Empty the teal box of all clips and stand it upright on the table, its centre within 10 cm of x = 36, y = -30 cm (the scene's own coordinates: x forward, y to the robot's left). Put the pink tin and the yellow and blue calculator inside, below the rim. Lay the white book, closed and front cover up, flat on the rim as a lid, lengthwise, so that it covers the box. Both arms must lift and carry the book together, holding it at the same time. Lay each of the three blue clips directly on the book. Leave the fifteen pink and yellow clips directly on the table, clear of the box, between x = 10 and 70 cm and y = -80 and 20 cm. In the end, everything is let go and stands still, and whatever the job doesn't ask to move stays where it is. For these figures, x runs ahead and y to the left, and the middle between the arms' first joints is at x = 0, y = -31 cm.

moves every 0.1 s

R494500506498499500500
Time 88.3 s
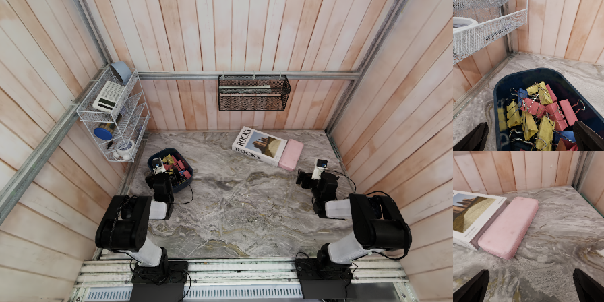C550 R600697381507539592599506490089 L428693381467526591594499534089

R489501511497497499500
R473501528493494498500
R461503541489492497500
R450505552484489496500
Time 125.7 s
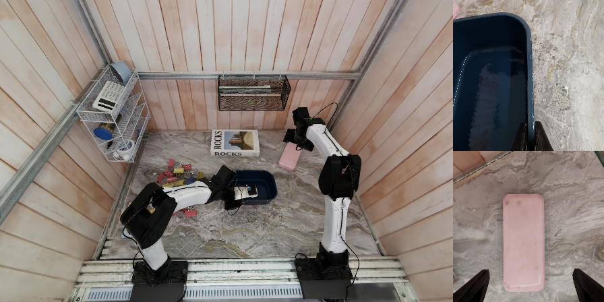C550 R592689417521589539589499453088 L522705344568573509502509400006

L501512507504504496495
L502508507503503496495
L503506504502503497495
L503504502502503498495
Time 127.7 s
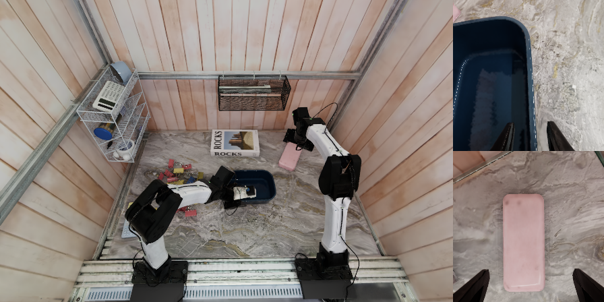C550 R592689417521589539589499453088 L523708347570571508499512401033

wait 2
L499494499
L499486499
L497470498500498500540
L494455497500497500540
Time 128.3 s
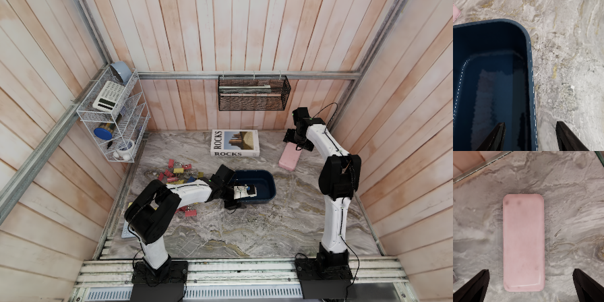C550 R592689417521589539589499453088 L522705347570571508499511401062

L467459494496486502536
L440473492492475505516
L415495488486466509508
L405512484482461511500
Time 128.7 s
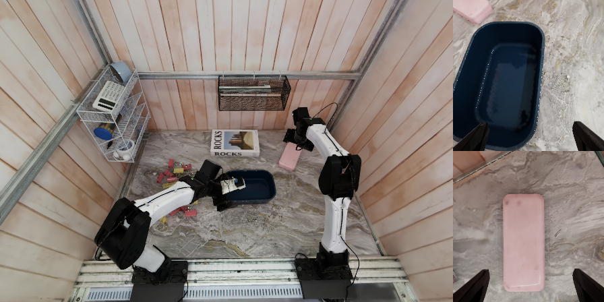C550 R592689417521589539589499453088 L506693346567572520521508403088

L405516482480460512500
L407515482481460511500
L407513481481460511500
L407515478481460511500
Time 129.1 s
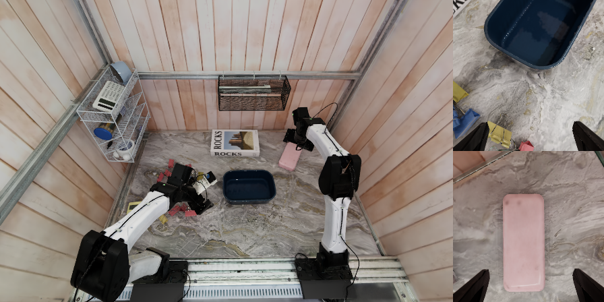C550 R592689417521589539589499453088 L478693344550580534559497419088

L407516475479461511500
L408517472479462511500
L410516470478463510500
L413512471480464510500
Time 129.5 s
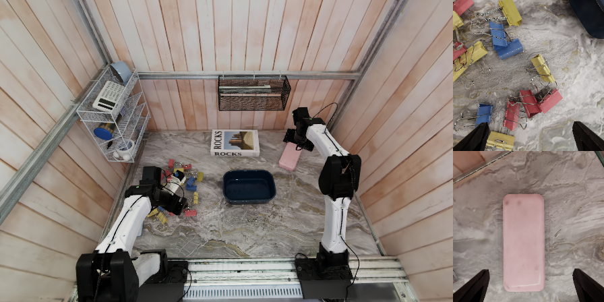C550 R592689417521589539589499453088 L448696340528589536588491454088

L415508473481466509500
L416507476483468509500
L419514477484473509500
L423519477485476508500
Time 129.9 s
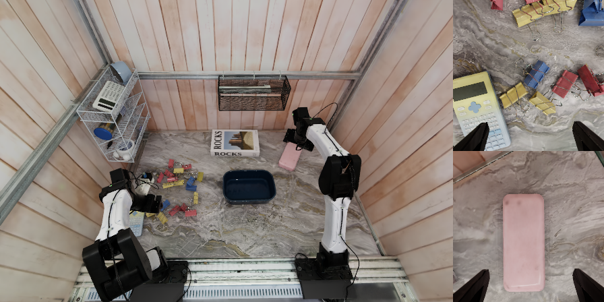C550 R592689417521589539589499453088 L421699335510595529599492492088

L434520480487482507500
L442518485490486507500
L458511491494491507500
L469506493495494507500
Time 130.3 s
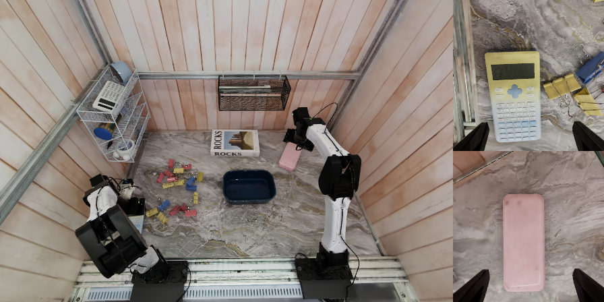C550 R592689417521589539589499453088 L404704332503598520599495510088

L483502495497498505500
L490500495497499504500
L494500495497500503500
L496500494497500503500
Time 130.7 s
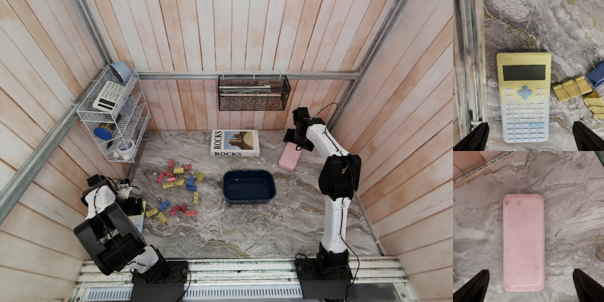C550 R592689417521589539589499453088 L402705332501598520599497511088

L496500494497500503500
L497500494497500502500
L498500495
L499500496
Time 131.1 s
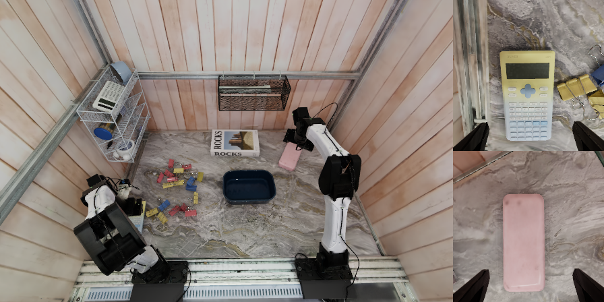C550 R592689417521589539589499453088 L401705331499598519599499511088

L500500497
L501500498
hold
hold
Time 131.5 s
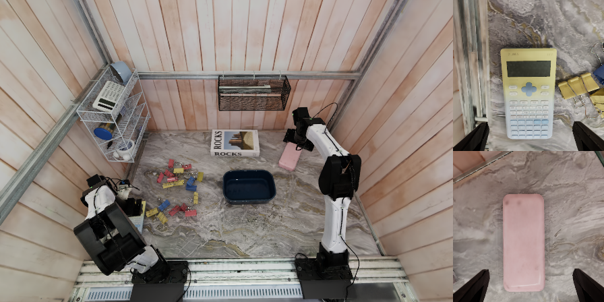C550 R592689417521589539589499453088 L401705331499598518599499511088

hold
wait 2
L500503499
L500508497
L501515495
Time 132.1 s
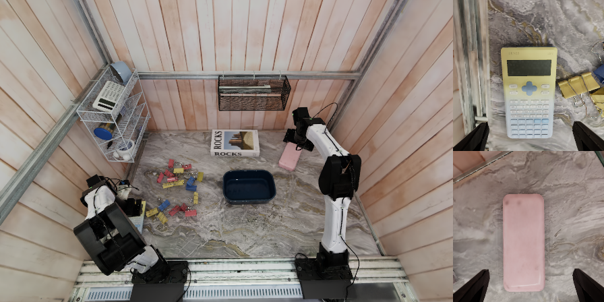C550 R592689417521589539589499453088 L400705330498598518599500511088

L502522492
L504527490500500500500
L503527491
L501526494
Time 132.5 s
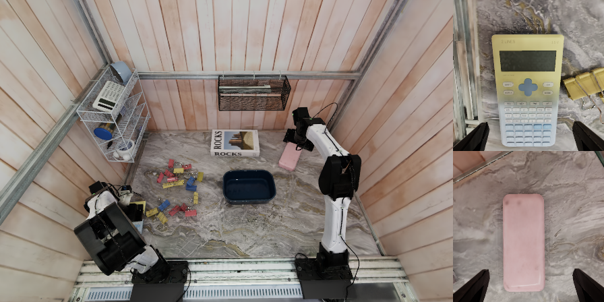C550 R592689417521589539589499453088 L401711327499599517599499512088

L500525496
L500524498
L501524499
L501520500
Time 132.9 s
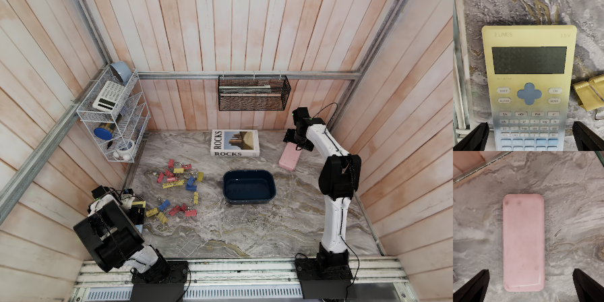C550 R592689417521589539589499453088 L401717326498599517599500512088

L501516500
L501511500
L502509499
L504508497
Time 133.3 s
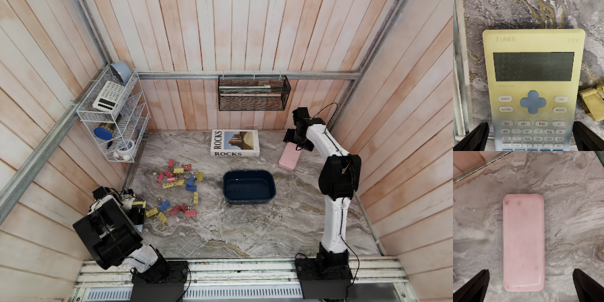C550 R592689417521589539589499453088 L400719327497598518599501512088

L505508496
L505508496
L505508496
L504506497500500498460
